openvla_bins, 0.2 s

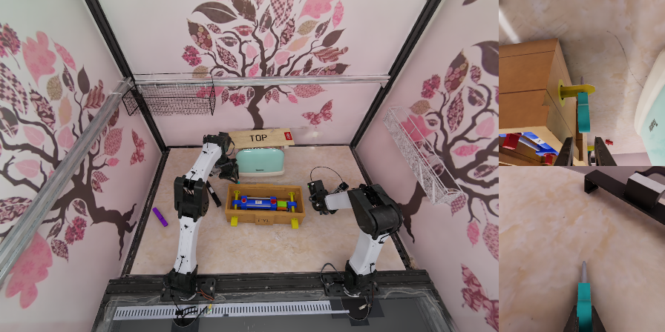R 426 167 988, 70 2 71, 53 65 -54, 9. L -63 62 946, 38 63 68, 17 -77 62, 17. Camera 888, -1 -64 -77

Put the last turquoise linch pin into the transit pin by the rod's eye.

128 128 128 128 128 128 0 130 127 127 130 129 131 45
